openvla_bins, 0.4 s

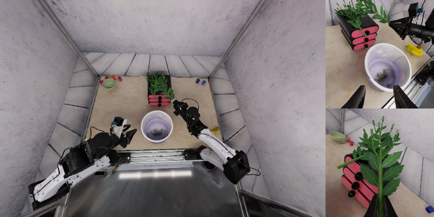R 78 -51 745, -53 -71 47, 76 -64 -10, 7. L -166 108 574, 56 -37 74, 81 42 -40, 40. Camera 900, 6 -40 -91

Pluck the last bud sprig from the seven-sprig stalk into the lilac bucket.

113 107 137 96 124 173 0 128 128 128 128 128 128 120
